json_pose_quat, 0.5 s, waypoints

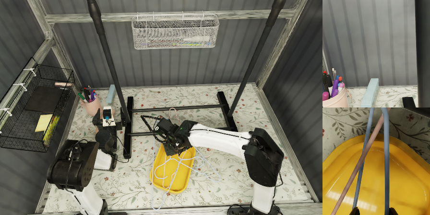R 273 3 88, 32 8 -94, 30 -95 2, 25. L 419 287 196, 98 10 15, 12 -99 -12, 92. Camera -133 51 871, 64 0 -77, -3 -100 -3
{"right": {"position": [0.273, 0.003, 0.088], "rotation": [0.013, -0.974, -0.152, -0.166], "gripper": 0.025}, "left": {"position": [0.419, 0.287, 0.196], "rotation": [0.083, -0.652, 0.007, -0.753], "gripper": 0.092}}

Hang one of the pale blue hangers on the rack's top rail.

{"right": {"position": [0.277, -0.006, 0.082], "rotation": [-0.003, -0.974, -0.150, -0.168], "gripper": 0.024}}
